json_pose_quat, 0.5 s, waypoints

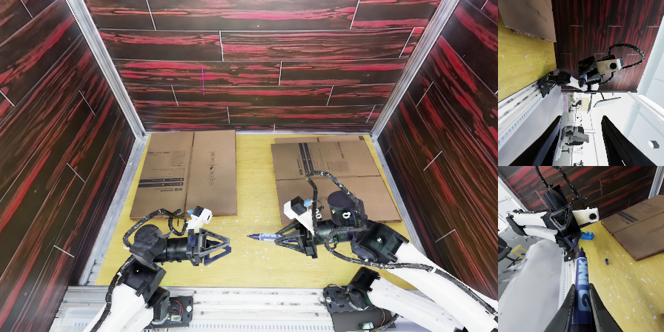R 115 -56 250, 6 93 -36, 92 -19 -35, 18. L 105 86 244, 0 -100 0, 0 0 100, 54. Camera -120 35 874, 61 -3 -79, -6 -100 -1
{"right": {"position": [0.115, -0.056, 0.250], "rotation": [0.460, -0.698, -0.439, -0.330], "gripper": 0.018}, "left": {"position": [0.105, 0.086, 0.244], "rotation": [0.708, 0.707, 0.001, 0.000], "gripper": 0.054}}

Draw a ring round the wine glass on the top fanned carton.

{"right": {"position": [0.109, -0.035, 0.243], "rotation": [0.482, -0.671, -0.453, -0.334], "gripper": 0.000}, "left": {"position": [0.105, 0.087, 0.244], "rotation": [0.708, 0.707, 0.001, 0.001]}}
